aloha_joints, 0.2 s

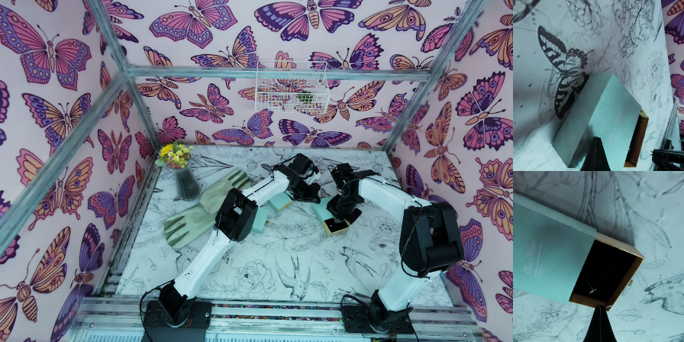R joints 13 101 71 -60 0 60, 306 -230 72, 0 0 -100, -73 -69 0, 1. L joints -41 154 138 -42 38 -24, 402 -177 49, -9 -73 -68, -42 -59 69, 0. Camera -120 68 861, 64 1 -77, 2 -100 1
[-0.708, 2.688, 2.401, -0.737, 0.659, -0.423, 0.00, 0.231, 1.770, 1.246, -1.042, 0.005, 1.054, 0.01]

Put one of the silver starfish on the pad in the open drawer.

[-0.710, 2.705, 2.422, -0.762, 0.641, -0.426, 0.00, 0.209, 1.803, 1.221, -0.971, 0.008, 1.038, 0.00]
